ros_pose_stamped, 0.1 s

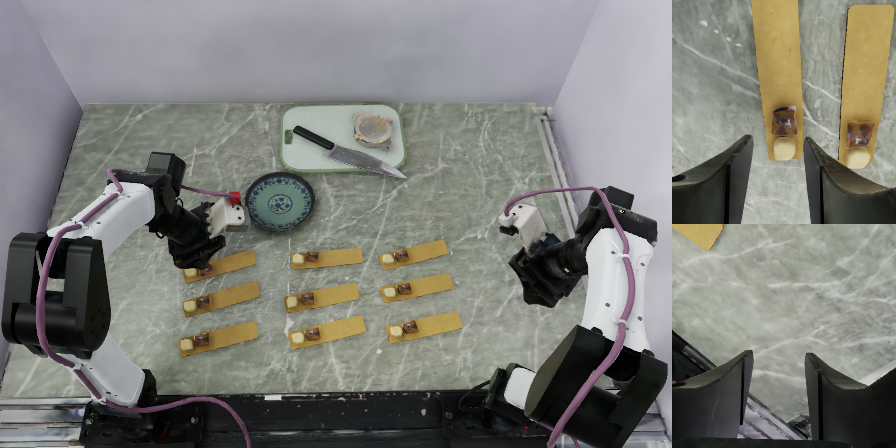R 190 -368 129, 25 29 -92, 74 -67 -1, 40. L 297 229 58, 9 -43 -90, -97 -23 1, 40. Camera -179 6 955, 52 -3 -85, -2 -100 3
right_pose: {position: {x: 0.1896, y: -0.3685, z: 0.1290}, orientation: {x: -0.896, y: -0.398, z: -0.176, w: 0.084}}
right_gripper: {position: 0.0398}
left_pose: {position: {x: 0.2974, y: 0.2287, z: 0.0582}, orientation: {x: 0.766, y: -0.603, z: 0.173, w: 0.143}}
left_gripper: {position: 0.0398}

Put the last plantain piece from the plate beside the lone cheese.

right_pose: {position: {x: 0.1896, y: -0.3685, z: 0.1292}, orientation: {x: -0.896, y: -0.399, z: -0.176, w: 0.084}}
right_gripper: {position: 0.0396}
left_pose: {position: {x: 0.2818, y: 0.2432, z: 0.1275}, orientation: {x: 0.765, y: -0.603, z: 0.174, w: 0.142}}
left_gripper: {position: 0.0393}
